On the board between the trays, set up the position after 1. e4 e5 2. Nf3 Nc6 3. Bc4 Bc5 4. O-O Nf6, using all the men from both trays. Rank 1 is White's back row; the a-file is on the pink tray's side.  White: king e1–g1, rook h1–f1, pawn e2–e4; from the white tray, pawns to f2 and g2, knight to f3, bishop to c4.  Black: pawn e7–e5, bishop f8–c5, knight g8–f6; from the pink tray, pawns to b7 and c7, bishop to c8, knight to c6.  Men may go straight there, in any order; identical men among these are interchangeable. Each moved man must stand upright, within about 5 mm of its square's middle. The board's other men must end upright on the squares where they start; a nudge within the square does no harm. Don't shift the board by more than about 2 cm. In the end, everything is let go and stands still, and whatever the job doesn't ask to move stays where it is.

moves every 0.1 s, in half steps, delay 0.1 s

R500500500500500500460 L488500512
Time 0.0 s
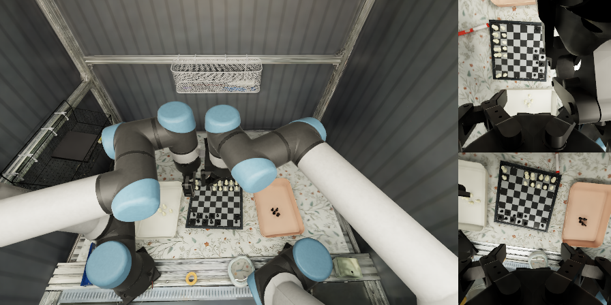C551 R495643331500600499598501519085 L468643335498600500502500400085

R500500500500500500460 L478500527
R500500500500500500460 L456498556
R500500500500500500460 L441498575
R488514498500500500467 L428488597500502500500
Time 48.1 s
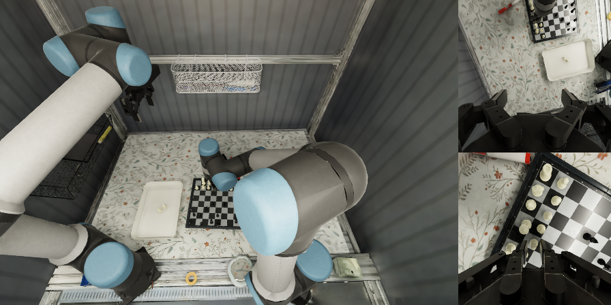C551 R479707367500600500544500410021 L424613389500600500477500403085

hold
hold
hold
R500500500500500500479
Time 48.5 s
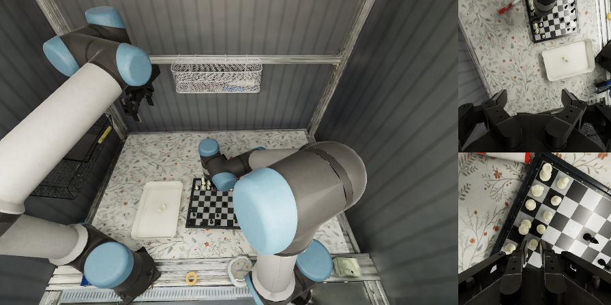C551 R479708367500600500544500410021 L424613389500600500477500403085

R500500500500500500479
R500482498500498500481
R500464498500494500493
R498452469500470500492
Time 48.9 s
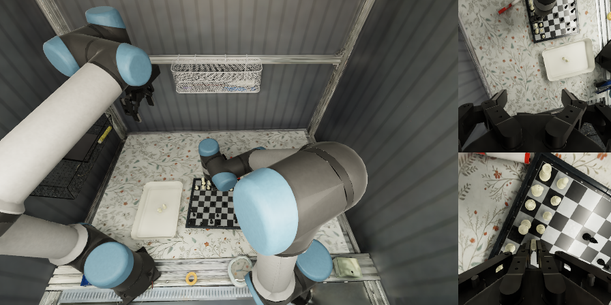C551 R479706367500600500545500411008 L424613389500600500477500403085

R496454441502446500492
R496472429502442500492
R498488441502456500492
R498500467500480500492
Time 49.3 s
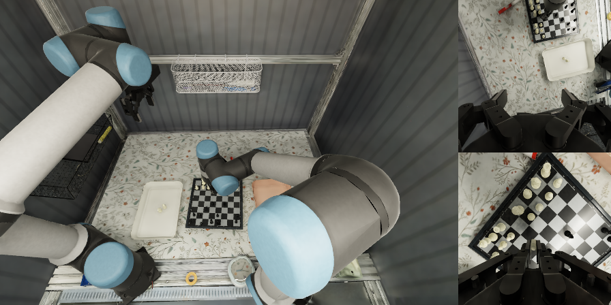C551 R479700358500600501568500426008 L424613389500600500477500403085

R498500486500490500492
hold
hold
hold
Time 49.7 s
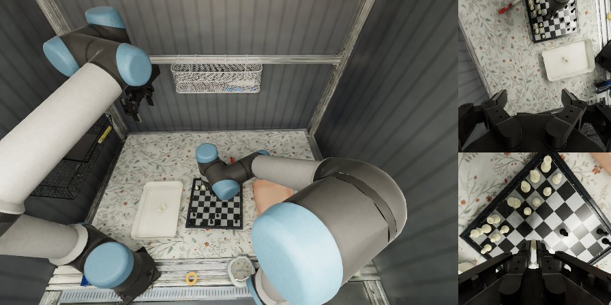C551 R479700355500600500572500431008 L424613389500600500477500403085

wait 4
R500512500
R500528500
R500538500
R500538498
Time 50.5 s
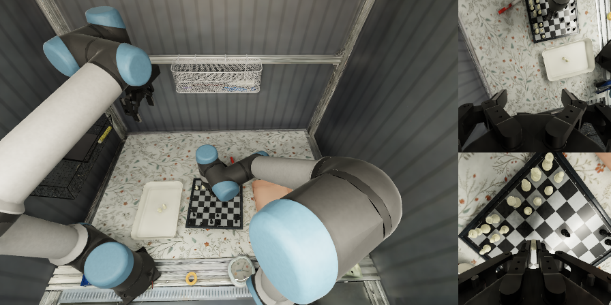C551 R479703355500600501572501431008 L424613389500600500477500403085

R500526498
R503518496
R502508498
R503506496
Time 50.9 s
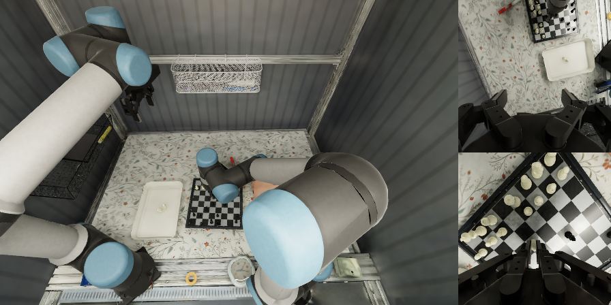C551 R478706355500600501573501431008 L424613389500600500477500403085

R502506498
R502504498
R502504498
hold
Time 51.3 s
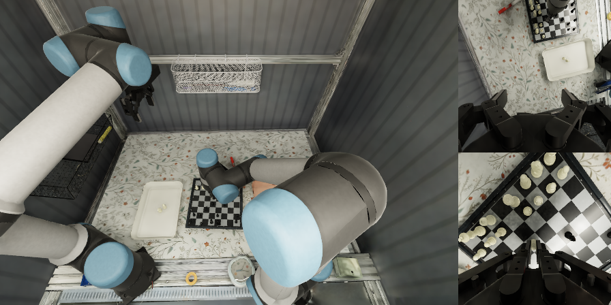C551 R479707355500600501573500431008 L424613389500600500477500403085

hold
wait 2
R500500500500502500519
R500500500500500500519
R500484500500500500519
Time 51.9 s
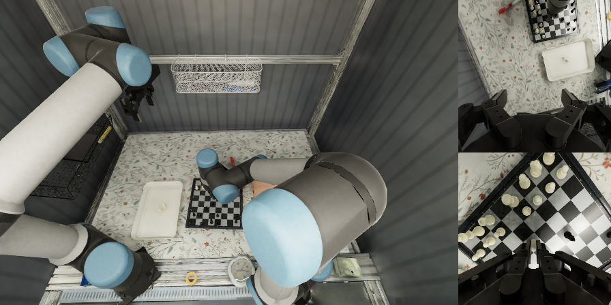C551 R479707355500600501572500431013 L424613389500600500477500403085

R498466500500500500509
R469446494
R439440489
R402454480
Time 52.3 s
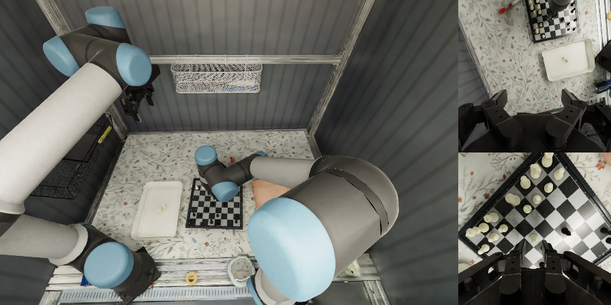C551 R476701354500600500572500431027 L424613389500600500477500403085

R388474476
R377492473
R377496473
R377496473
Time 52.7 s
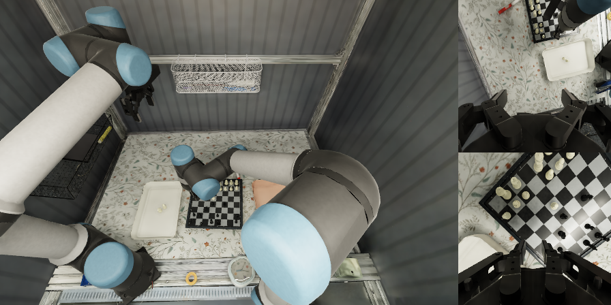C551 R457697350500600500572500431027 L424613389500600500477500403085

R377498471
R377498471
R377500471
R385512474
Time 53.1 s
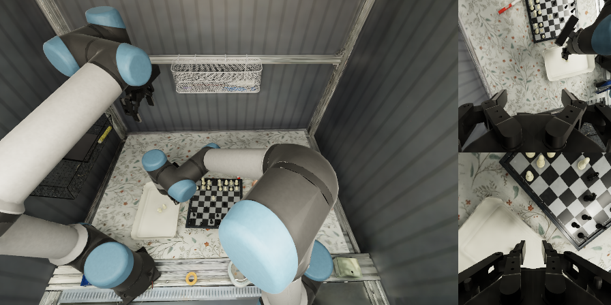C551 R435697345500600500572500431027 L424613389500600500477500403085

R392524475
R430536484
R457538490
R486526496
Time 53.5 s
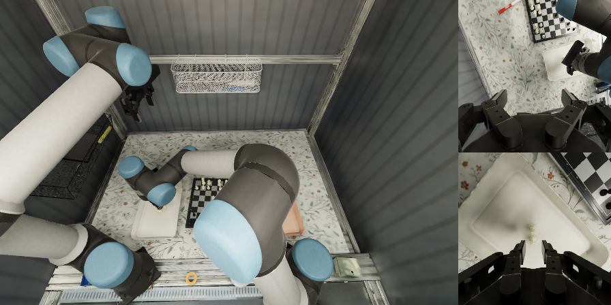C551 R419702341500600500572500431027 L424613389500600500477500403085

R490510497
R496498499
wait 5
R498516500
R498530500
